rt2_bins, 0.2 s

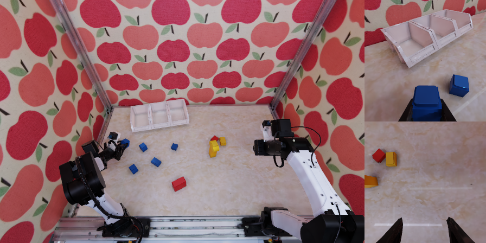R 286 -308 186, 49 0 -87, -2 -100 -1, 59. L 387 380 89, 81 -45 -38, -50 -87 -4, 31. Camera -126 43 883, 64 2 -77, 0 -100 -2

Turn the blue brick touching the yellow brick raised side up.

0 128 128 128 128 128 128 93 130 145 102 109 127 132 205
